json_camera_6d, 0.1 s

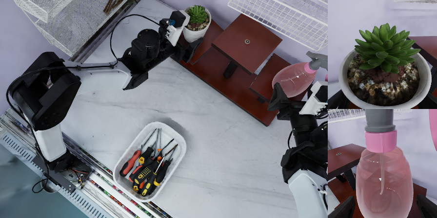R 373 -60 599, 4 -90 43, 100 6 3, 91. L 82 -246 664, 75 -59 31, 66 72 -21, 91. Camera 759, 0 -31 -95
{"right": {"position": [0.373, -0.060, 0.599], "rotation": [0.052, -0.425, -0.904, 0.998, 0.057, 0.031], "gripper": 0.091}, "left": {"position": [0.082, -0.246, 0.664], "rotation": [0.095, -0.360, -0.928, 0.656, 0.724, -0.213], "gripper": 0.091}}

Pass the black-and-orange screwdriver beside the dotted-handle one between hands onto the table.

{"right": {"position": [0.365, -0.011, 0.562], "rotation": [0.017, -0.400, -0.916, 0.999, 0.042, 0.000], "gripper": 0.092}, "left": {"position": [0.035, -0.201, 0.642], "rotation": [0.114, -0.378, -0.919, 0.671, 0.711, -0.209], "gripper": 0.092}}
